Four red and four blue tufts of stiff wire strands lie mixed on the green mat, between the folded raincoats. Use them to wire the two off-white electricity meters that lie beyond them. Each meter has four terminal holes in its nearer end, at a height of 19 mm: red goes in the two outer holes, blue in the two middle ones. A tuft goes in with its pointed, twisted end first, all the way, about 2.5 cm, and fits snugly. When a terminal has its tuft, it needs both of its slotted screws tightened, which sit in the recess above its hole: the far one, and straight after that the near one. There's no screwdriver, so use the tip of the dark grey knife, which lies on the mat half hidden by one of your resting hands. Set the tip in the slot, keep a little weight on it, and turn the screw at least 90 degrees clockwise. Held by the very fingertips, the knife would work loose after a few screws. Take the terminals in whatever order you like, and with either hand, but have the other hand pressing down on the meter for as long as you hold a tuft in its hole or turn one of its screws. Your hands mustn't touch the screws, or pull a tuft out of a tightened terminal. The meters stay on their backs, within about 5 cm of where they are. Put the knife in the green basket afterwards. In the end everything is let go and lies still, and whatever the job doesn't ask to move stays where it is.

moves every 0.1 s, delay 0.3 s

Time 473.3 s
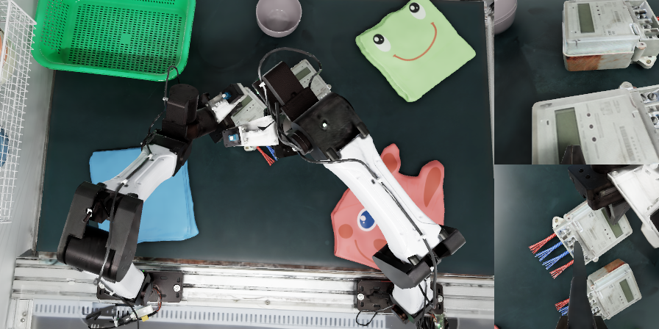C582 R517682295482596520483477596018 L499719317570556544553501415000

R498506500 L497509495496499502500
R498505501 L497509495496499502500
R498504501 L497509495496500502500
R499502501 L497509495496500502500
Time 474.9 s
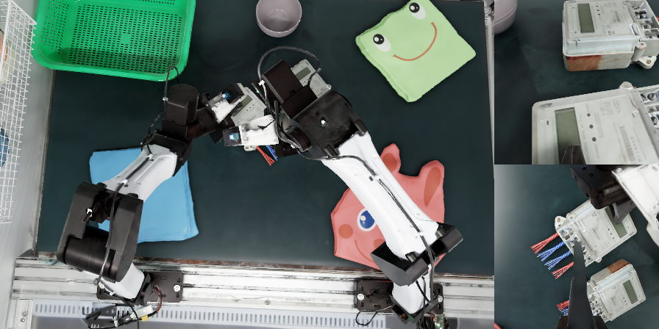C582 R517684295482597518483479596018 L499719317570556544553501415000

L497509495496500502500
L497509495496499502500
L498509495496500502500
L498509495496500502500
L498509495496500502500
L498509495496499502500
R500499500502493499490 L498509495496500502500
R500499500504487497490 L497509495496499502500
R499502501503488497490 L497509495496499502500
R499506502501491497490 L498509495496500502500
R500506502500495498490 L498509495496500502500
R500505502500497498490 L498509495496500502500
R499505501 L498509495496499502500
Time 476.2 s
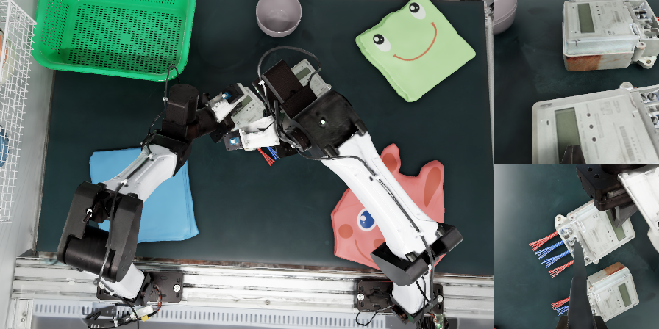C582 R517684296482597519474477594018 L499719317570556544553501415000

R499505501 L498509495496499502500
R499505502 L498509495496499502500
R500505502 L497509495496499502500
R500506502 L497509495496499502500
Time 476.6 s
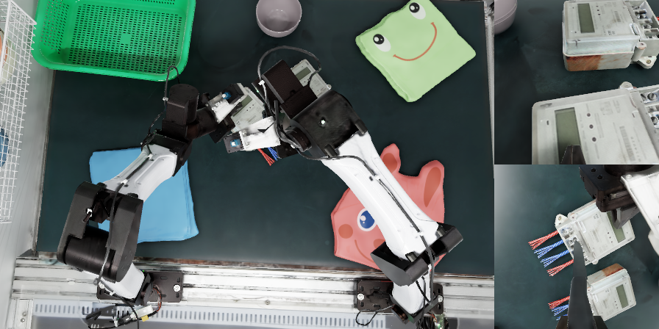C582 R517684296482597519472477593018 L499719317570556544553501415000

R500508501 L497509495496499502500
R500508501 L497509495496499502500
R500505500 L497509495496499502500
R501502500 L497509495496499502500
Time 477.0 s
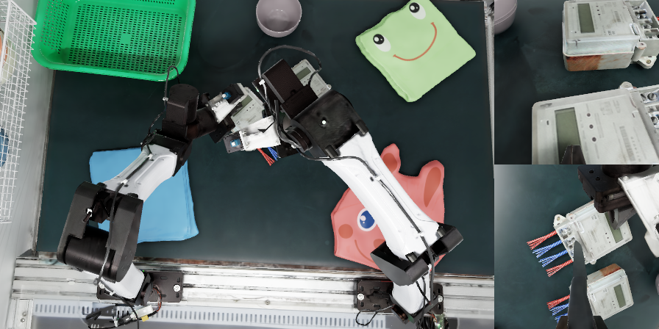C582 R517684296482597519471477593018 L499719317570556544553501415000

R501502501 L497509495496499502500
R501502501 L497509495496499502500
R500502500 L497509495496499502500
R500502500 L497509495496499502500
R501502500 L497509495496499502500
R501502501 L497509495496499502500
R501502500 L497509495496499502500
L497509495496499502500
L497509495496499502500
R501502500501492498490 L497509495496499502500
R501502499503483496490 L497509495496499502500
R501502499504477495490 L497509495496499502500
R501501498505474494490 L497509495496499502500
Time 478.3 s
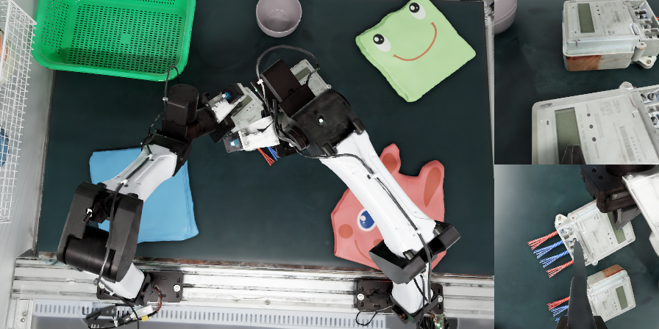C582 R517684296482597518470477593018 L499719317570556544553501415000

R502500499500497499490 L497509495496499502500
R502499499496520504490 L497509495496499502500
R502499500496523505490 L497509495496499502500
R501499499497518504490 L497509495496499502500
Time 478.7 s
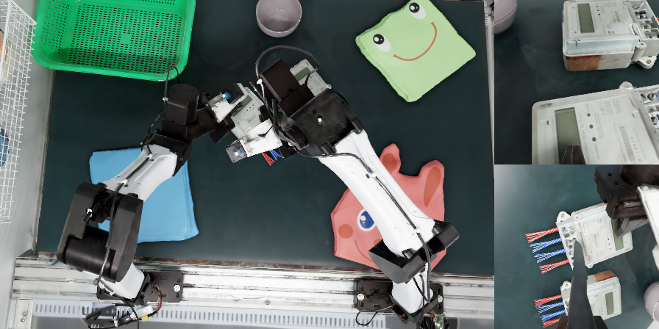C582 R517685296483597518455475586018 L499719317570556544553501415000

R501500498498510502490 L497509495496499502500
R501500498498506501490 L497509495496500502500
R502499498499504501490 L497509495496499502500
R502500498 L498509495496500502500
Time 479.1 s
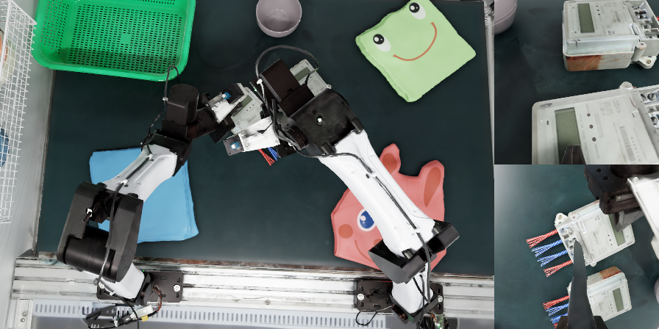C582 R517685296483597519468477592018 L499719317570556544553501415000

R501500498 L498509495496500502500
L498509495496500502500
L498509495496500502500
L498509495496500502500
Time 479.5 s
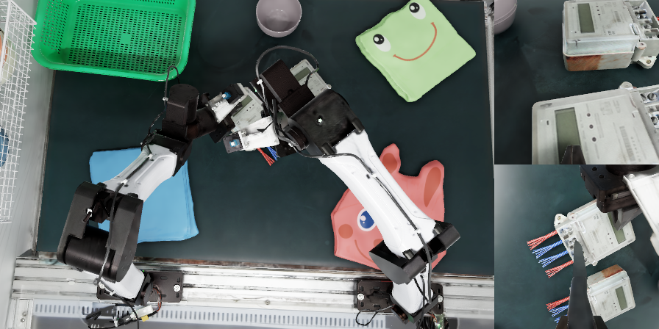C582 R517685296483597519471477593018 L499719317570556544553501415000

L498509495496499502500
L498509495496499502500
L498509495496499502500
R500501500 L497509495496499502500
R500502500 L497509495496499502500
R500502500498507501490 L497509495496499502500
R500503501496514502490 L497509495496499502500
R500503502493533506490 L497509495496499502500
